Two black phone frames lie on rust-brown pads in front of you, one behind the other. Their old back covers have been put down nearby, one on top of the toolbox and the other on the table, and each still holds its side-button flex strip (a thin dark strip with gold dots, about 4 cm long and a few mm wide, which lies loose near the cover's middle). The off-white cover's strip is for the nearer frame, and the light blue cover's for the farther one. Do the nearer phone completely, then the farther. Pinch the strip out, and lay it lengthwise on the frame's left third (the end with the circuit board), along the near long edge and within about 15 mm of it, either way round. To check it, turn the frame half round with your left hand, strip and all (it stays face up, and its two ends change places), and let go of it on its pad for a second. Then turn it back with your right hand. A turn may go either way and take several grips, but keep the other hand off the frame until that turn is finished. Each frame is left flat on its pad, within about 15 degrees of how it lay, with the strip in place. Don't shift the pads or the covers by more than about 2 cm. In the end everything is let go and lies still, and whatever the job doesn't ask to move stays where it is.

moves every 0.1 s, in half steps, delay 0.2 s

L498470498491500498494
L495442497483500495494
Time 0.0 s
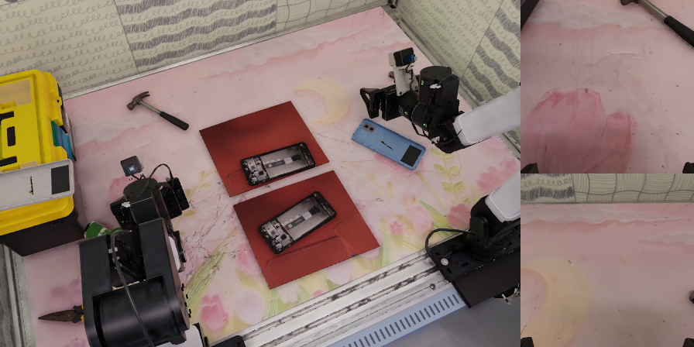C559 R570687423462538584591502541091 L441698360467551579591495541091

L489388498470502491485
L486356492459502489488
L489364474442502485482
L499392451425504480488
L484424428412506474480
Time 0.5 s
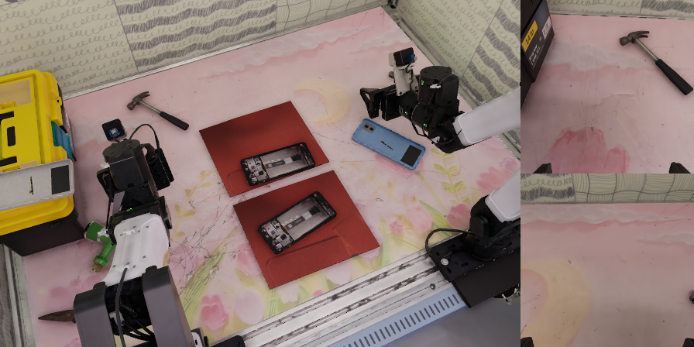C559 R570687423462538584591502541091 L438673365467554577591496542072

L465438413405508469486
L427476394405508469480
L410506381406510467487
L402538372414514465483
L401544378422516466489
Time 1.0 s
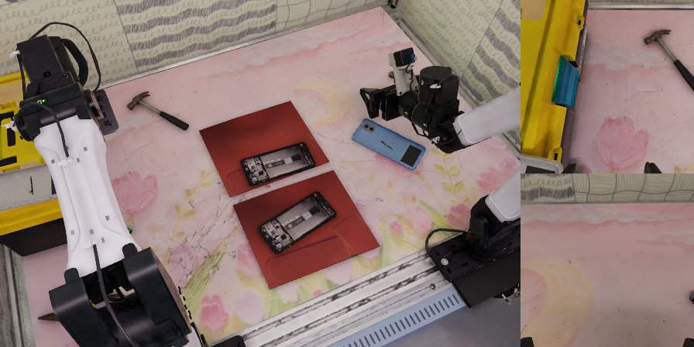C559 R570687423462538584591502541091 L422646362471580552590504544040

L425542396443518470492
L447534414459518475500
L491524441474518481500
L516510464485514485500
L527504481491512487500
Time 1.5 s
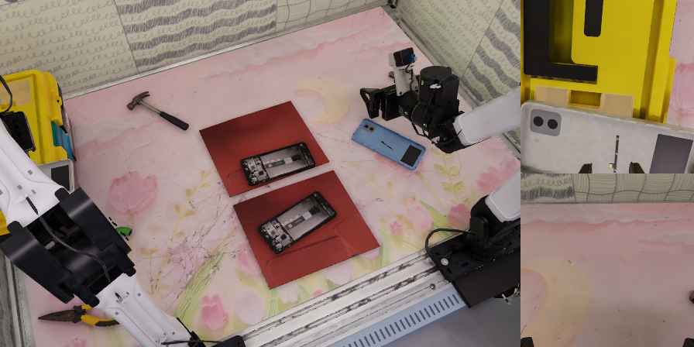C559 R570687423462538584591502541091 L397652346483596521591507541025

L524502487494508491500
L519500490497506493500
L517500493497504493500
L515498493497502494500
L509498496
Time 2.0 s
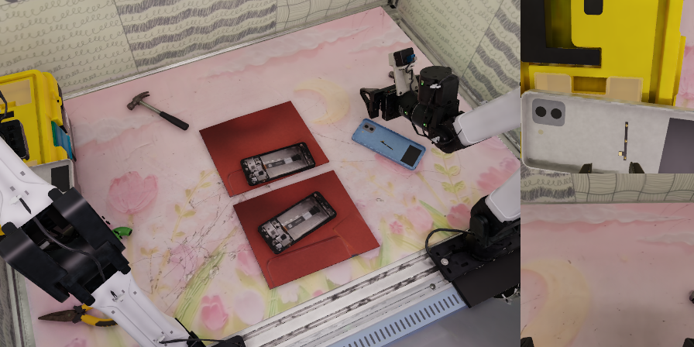C559 R570687423462538584591502541091 L398653343487597518593506537025

L504500499
hold
hold
hold
hold
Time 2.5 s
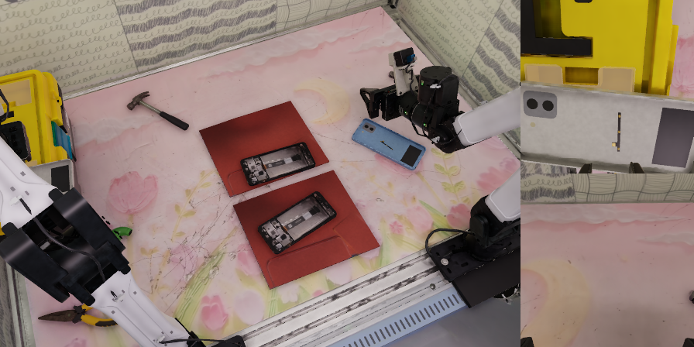C559 R570687423462538584591502541091 L400653342489598517593504536025

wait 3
L500514502497500496500
L503528504493500493500
L505540503490502492500
L507544503490502490500
L506540499490500492500
L504530497493500493500
L502528498493500495500
L502528498493500493500
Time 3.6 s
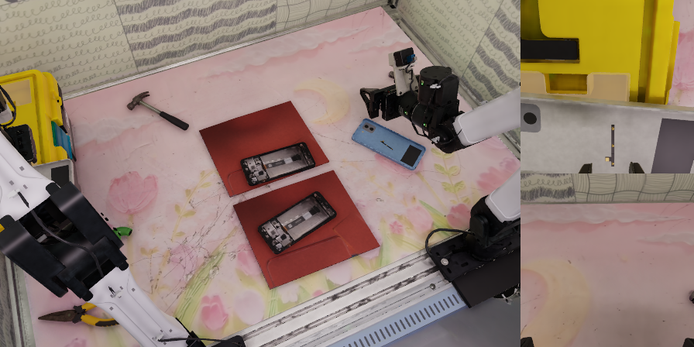C559 R570687423462538584591502541091 L400658343493599513594502535025

L502530498491500494500
L504532497491500494500
L504526497493500493500
L503522495493500495500
L503520493493500495500
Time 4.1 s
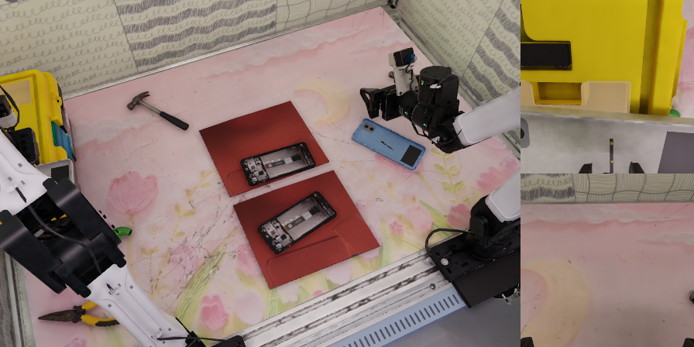C559 R570687423462538584591502541091 L400661343496599511594500535025

L503516493493500497500
L503514493495500497500
L503514493
L503514493495498497500
L503512493
L501508496
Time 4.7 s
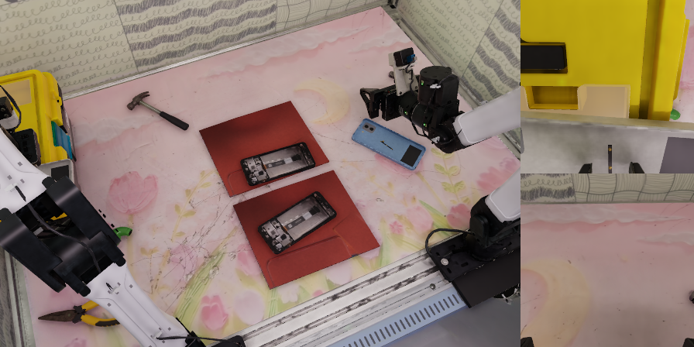C559 R570687423462538584591502541091 L400662344496599510594500535025

L499506496
L499506496
L499504496
hold
hold
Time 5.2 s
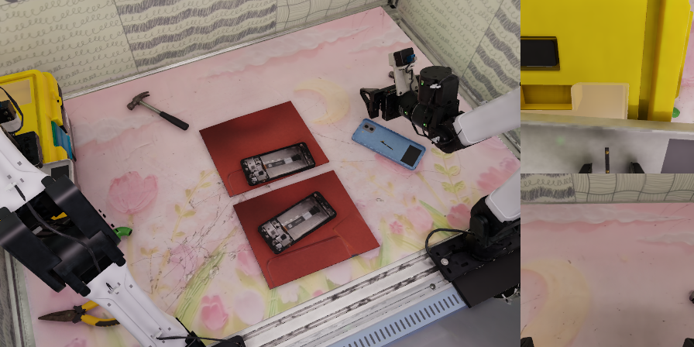C559 R570687423462538584591502541091 L401664343498600508594499534025

hold
L498504500
L498510502
L500510502
L500508500
L498506500
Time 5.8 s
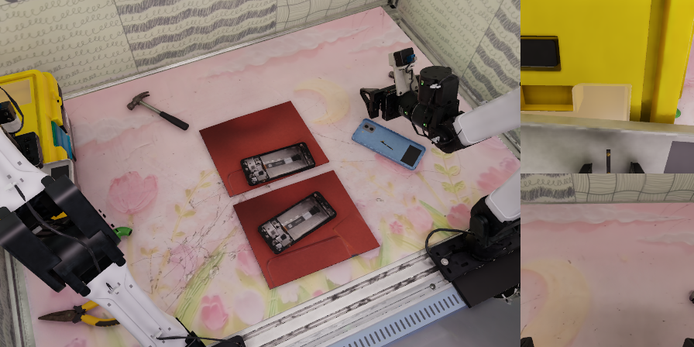C559 R570687423462538584591502541091 L401664343498600508594499535025

L500504500
L500502500500500500476
L500502500498500500476
L500502500498500498491
hold
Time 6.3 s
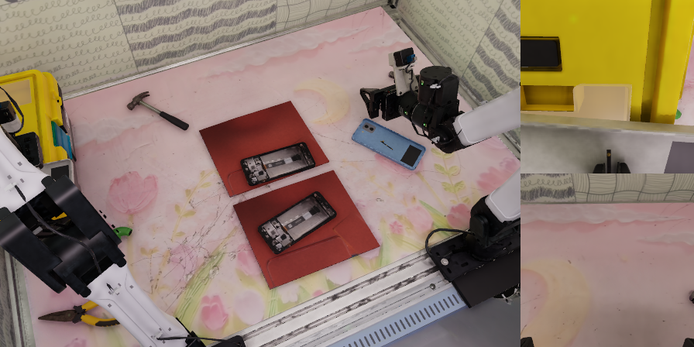C559 R570687423462538584591502541091 L401664343497600508594500535006

hold
hold
hold
hold
hold
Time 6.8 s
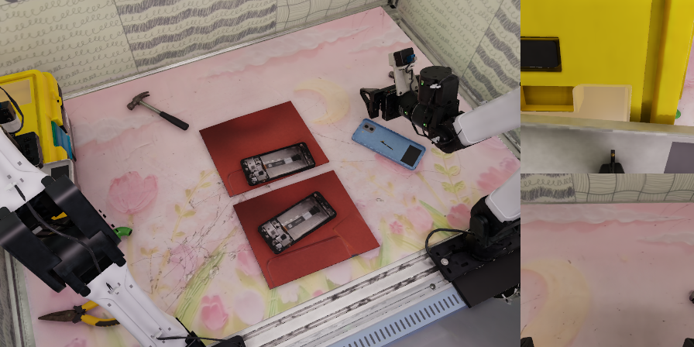C559 R570687423462538584591502541091 L401664343498600508594499535003

hold
L500500500
hold
hold
hold
hold
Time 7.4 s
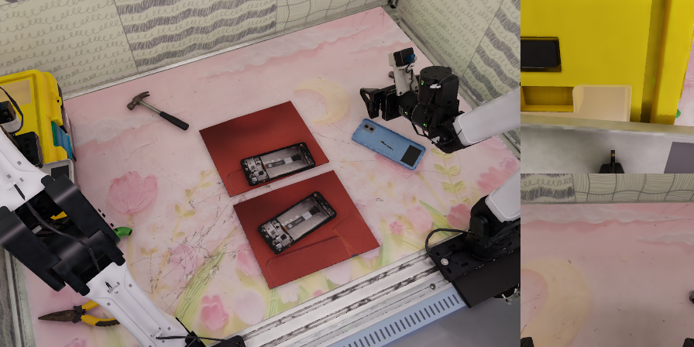C559 R570687423462538584591502541091 L401664343498600508594499535003

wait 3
L502478498505500505498
L501456494510500510498
L503438493515500515498
L503420493518500519498
L555422490516518517498
L605432486511534514498
L646460484504548511498
L654484487504556509498
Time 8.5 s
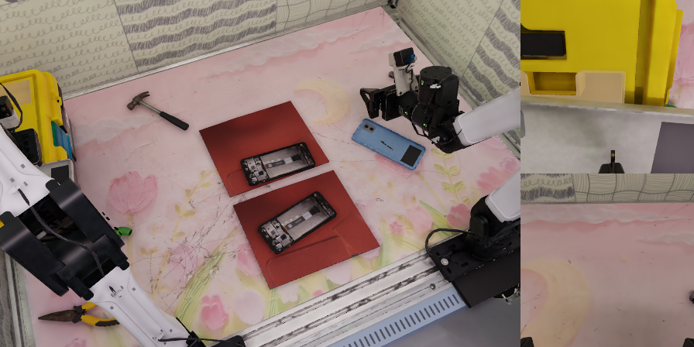C559 R570687423462538584591502541091 L404660342495599510595502533003

L640514488504554509498
L630532489503552507498
L625542494508550509498
L624544499510548508498
L624544501511548506498
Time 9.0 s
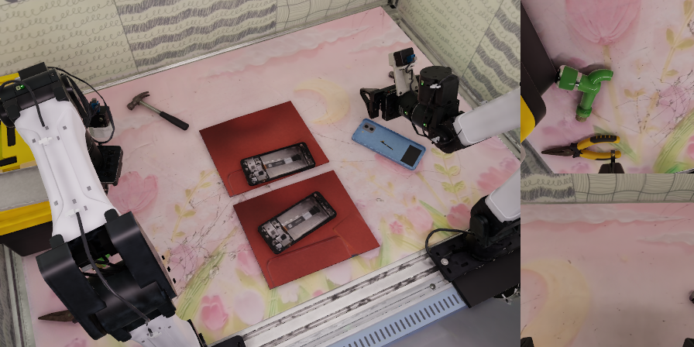C559 R570687423462538584591502541091 L437664338499600505600502497003

L623544503513546504498
L623548503513546502498
L624550501512544500498
L627550502512542500498
L629552504514540497498
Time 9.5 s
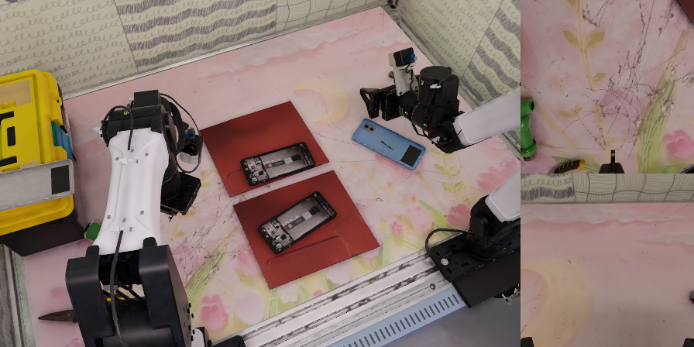C559 R570687423462538584591502541091 L465677335500600502592501461003

L631552504513540495498
L631554505513540493498
L634558507511540492498
L638564506508540490498
L619554506508532488498
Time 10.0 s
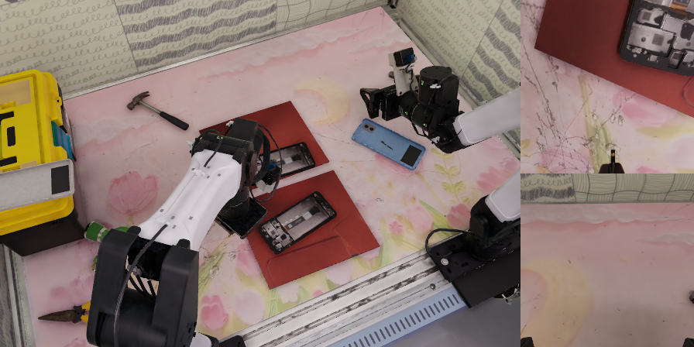C559 R570687423462538584591502541091 L493690332501600501573501432003

L601542507508526488498
L563520508508512488498
L532504510508504490498
L516494509506500491498
L509490506504498491498
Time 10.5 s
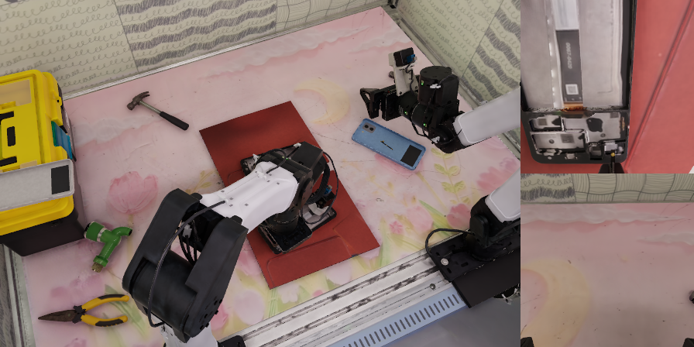C559 R570687423462538584591502541091 L512701332502600501556500417003

L507490503505498493498
L507490503503498493498
L506492501503500493498
L504492501503500495498
L502492500
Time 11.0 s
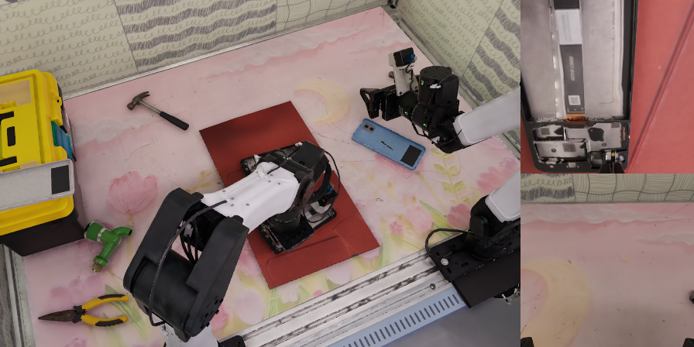C559 R570687423462538584591502541091 L513701333504600503556500417003

L500492500
L500496500
hold
hold
hold
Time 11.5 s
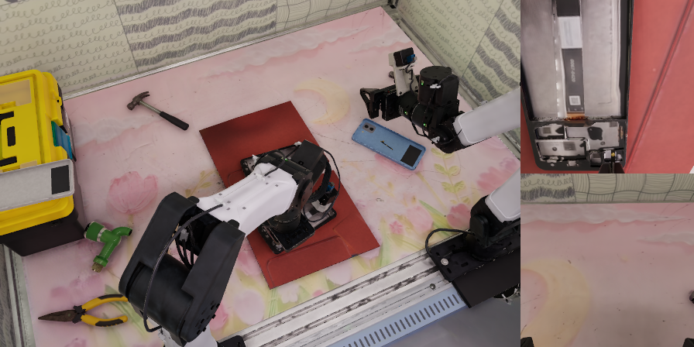C559 R570687423462538584591502541091 L514700333506600504556500417003

L502510498
L506516497
L505518495498500500498
L507520497
L507522497
L507524497
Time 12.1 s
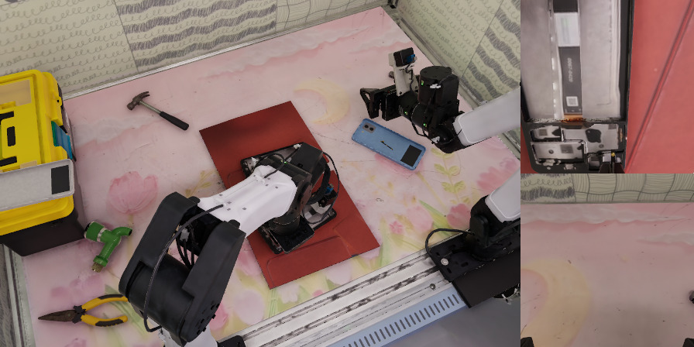C559 R570687423462538584591502541091 L514701332506600504557500418003

L506526497
L506526497
L503524495
L503518495
L503514495
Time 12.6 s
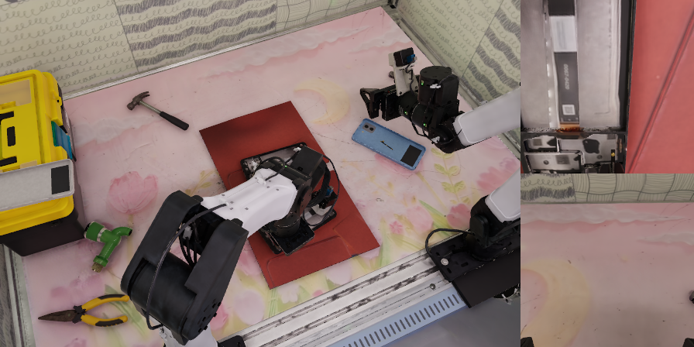C559 R570687423462538584591502541091 L514703332507600505557500418003

L503514495
L503514495
L503514495
L501512496
L502506498
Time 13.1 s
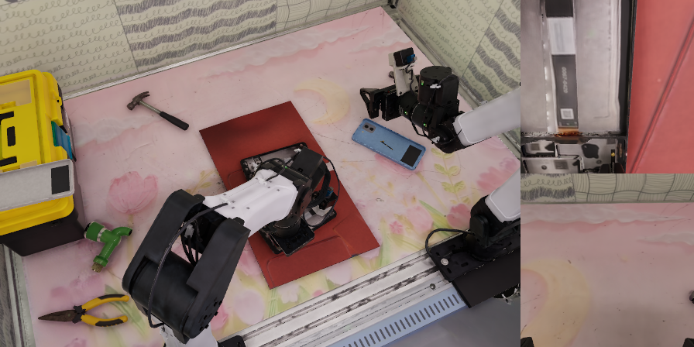C559 R570687423462538584591502541091 L515705332507600505557500418003

hold
hold
L502500500
L504498497
L504498497
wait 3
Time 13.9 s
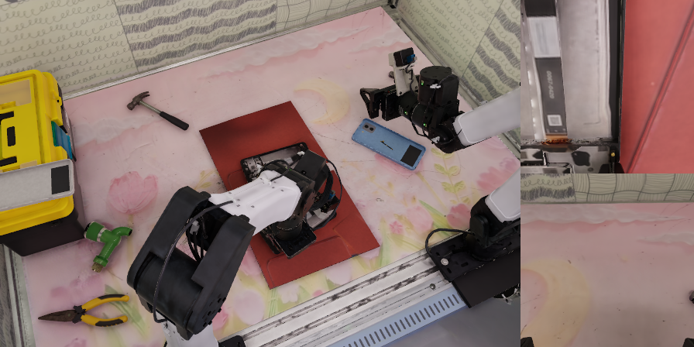C559 R570687423462538584591502541091 L515706331506600503557499418003

hold
L500500500500498498498
L500502500
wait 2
L498502500500500500516
L498502500500500500516
L498502500500500500512
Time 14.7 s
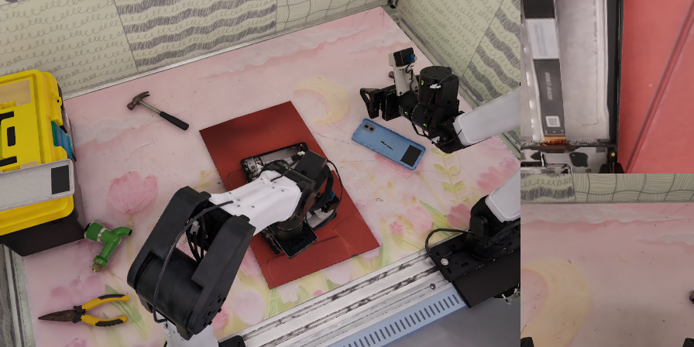C559 R570687423462538584591502541091 L516706331507600503557499418004

hold
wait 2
L500482500
L500464500
L500458500500500500523
L503454504504500499523
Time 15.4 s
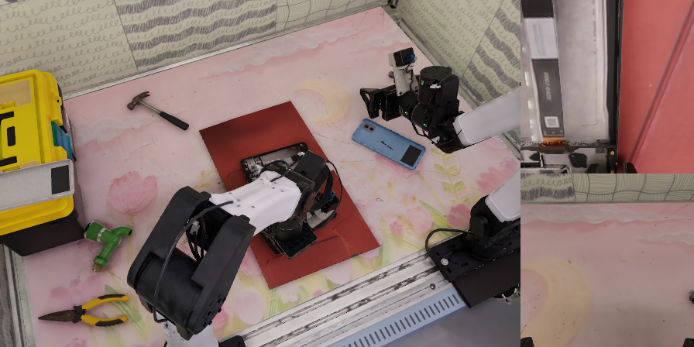C559 R570687423462538584591502541091 L515706331506600503557499418017

L511456526502500502532
L519458545499500504520
L528470564497500507530
L526494562494500511521
L515514544492500514522
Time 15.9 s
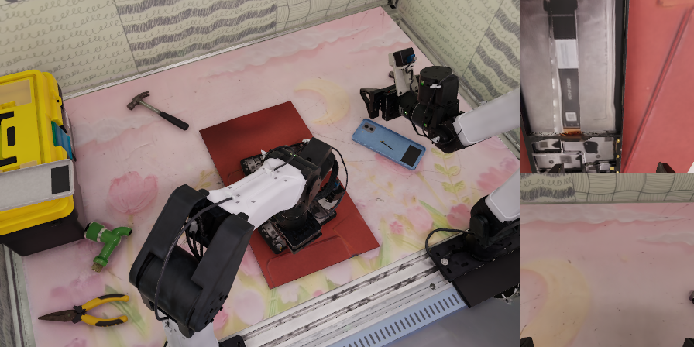C559 R570687423462538584591502541091 L518700336506600503557499418063

L507518535492500514512
L498510523496500509506
L495500515499500506500
L491492508
L491490508
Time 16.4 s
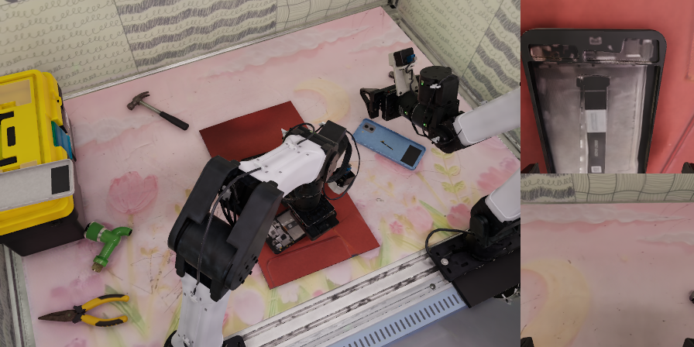C559 R570687423462538584591502541091 L523703343503600498557497418090

L491492508
L491492508
L493492507
L495494505
L496496503
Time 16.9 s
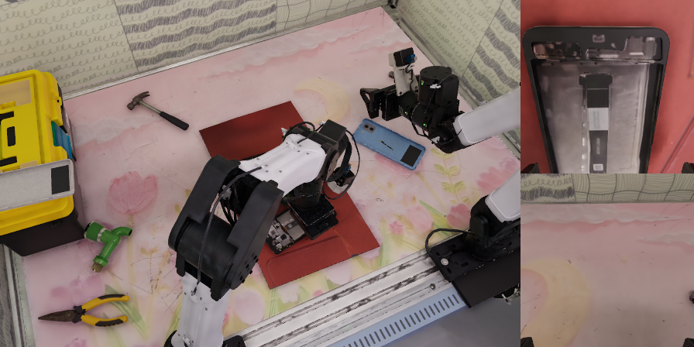C559 R570687423462538584591502541091 L523703343502600498557497418090

hold
hold
hold
hold
hold
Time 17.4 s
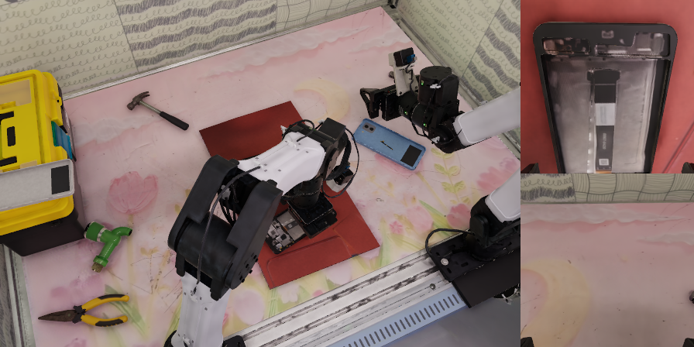C559 R570687423462538584591502541091 L522702344501600499557499418090

L501512504
L499522506500502500500
L497530507
L497536505
L498534502
L500534498
L499530496
L499528496
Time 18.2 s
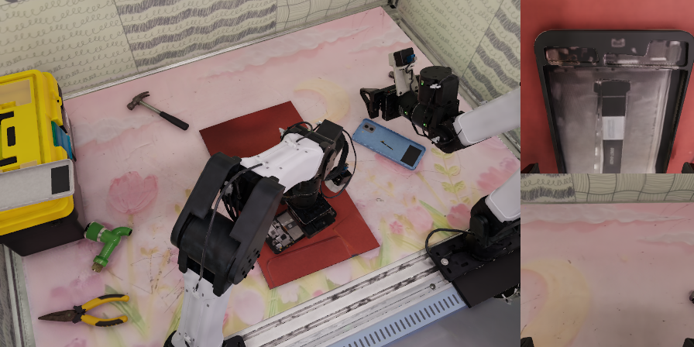C559 R570687423462538584591502541091 L522705346501600499557499418090

L499522494
L499518496
L497516494
L497516493
L497516493
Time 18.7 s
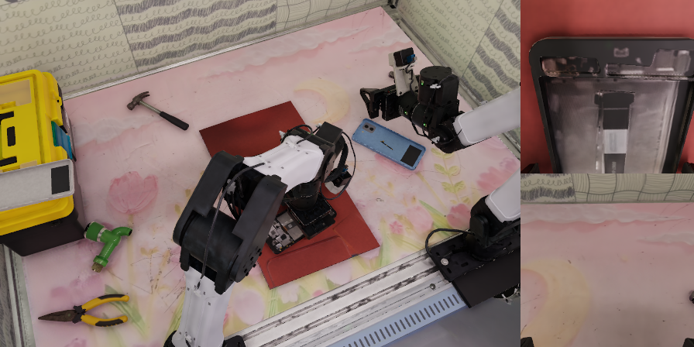C559 R570687423462538584591502541091 L522707346501600500557499418090

L497516493
L497514493
L499508496
L500506498
L500506498
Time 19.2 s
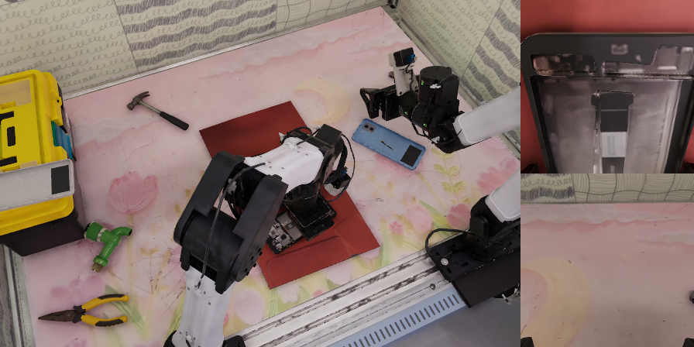C559 R570687423462538584591502541091 L522708345501600499557499418090

L500504498
L500504500
L500502500500500500495
L500502500500500500495
L500502500500500500494
L500502498498500500494
L502502498498500500494
L502502498498500500494
L500502498498500500494
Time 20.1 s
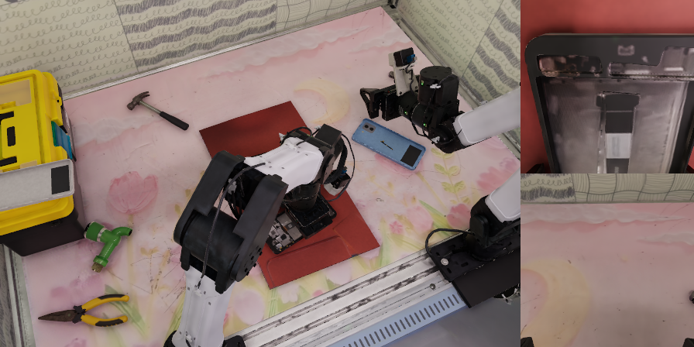C559 R570687423462538584591502541091 L521708346500600500557500418081

L502502498498500500494
L502502498498500500494
L500502498498500500494
L502502498498500500494
L502502498498500500495
